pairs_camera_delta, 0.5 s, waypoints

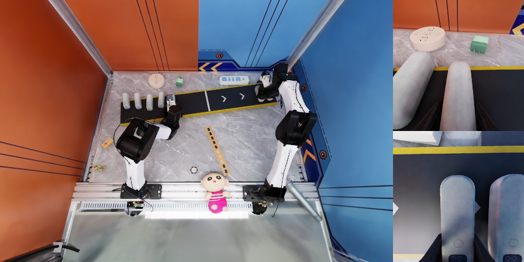R 388 -210 933, -6 5 100, 99 -14 7, 34. L -144 -158 933, -14 -71 69, 99 -13 7, 44. Camera 853, 0 -36 -93

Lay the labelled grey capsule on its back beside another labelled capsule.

R: position x=+0 y=+3 z=+4 rotation rx=-0.1 ry=+0.2 rz=+0.0 grip=-20 | L: position x=+2 y=-10 z=-1 rotation rx=+1.4 ry=+0.7 rz=+0.3 grip=-1
